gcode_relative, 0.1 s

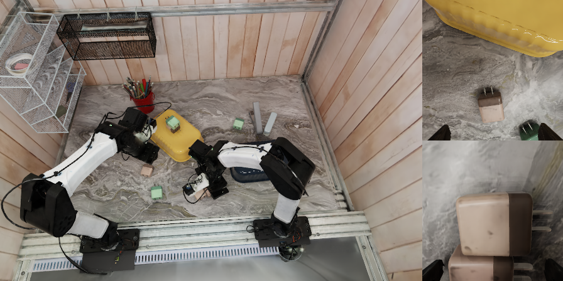R 167 -54 20, -10 18 -98, 88 47 -1, 92. L 279 173 123, 27 -11 -96, -46 -89 -2, 79. Camera -188 -47 948, 52 -3 -85, -7 -100 -1

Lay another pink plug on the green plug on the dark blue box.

T1 G91 G1 X0.0 Y0.0 Z0.0 A0.0 B0.0 C0.0 S92.6
T2 G91 G1 X-9.4 Y5.4 Z-7.9 A-0.4 B-0.4 C1.5 S78.4
